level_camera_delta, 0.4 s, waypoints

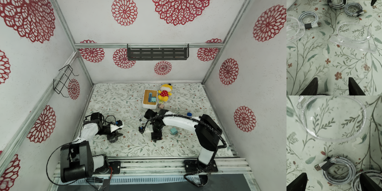R 75 824 325, -14 99 -8, -4 7 100, 76. L -159 797 337, 72 67 20, 26 1 -97, 44. Camera 879, 0 77 64, 100 0 0

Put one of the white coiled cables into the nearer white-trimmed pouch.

R514497506507475499503 L500500498498500499499
